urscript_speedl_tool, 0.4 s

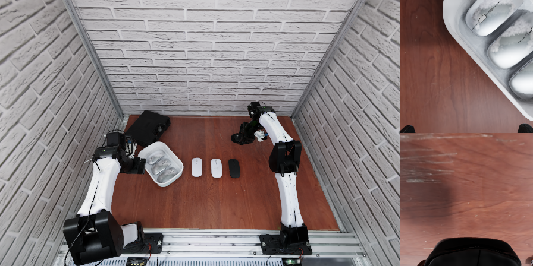R 246 812 628, -31 95 9, -10 6 -99, 61. L -289 729 391, 0 94 33, 100 0 -1, 87. Camera 881, 1 77 63, 100 -1 0

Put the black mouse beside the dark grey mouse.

speedl(in_tool([0.016, 0.060, -0.019, -0.21, 0.10, -0.67]), a=5) # right
rq_move(104) # right
speedl(in_tool([0.000, 0.000, 0.000, 0.00, 0.00, 0.00]), a=5) # left
rq_move(15) # left
